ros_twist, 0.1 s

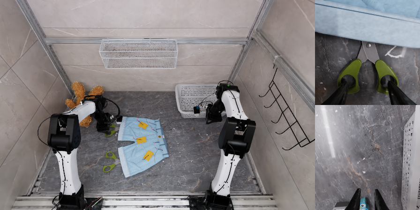R 398 -345 130, 1 20 -98, 100 -9 -1, 23. L 419 253 23, 2 -14 -99, -99 -12 0, 64. Camera -120 -49 883, 65 -1 -76, -1 -100 1

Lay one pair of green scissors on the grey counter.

right_twist: {linear: {x: 0.000, y: 0.000, z: 0.003}, angular: {x: 0.00, y: 0.00, z: 0.00}}
right_gripper: {position: 0.022}
left_twist: {linear: {x: 0.000, y: 0.000, z: 0.000}, angular: {x: 0.00, y: 0.03, z: 0.00}}
left_gripper: {position: 0.064}
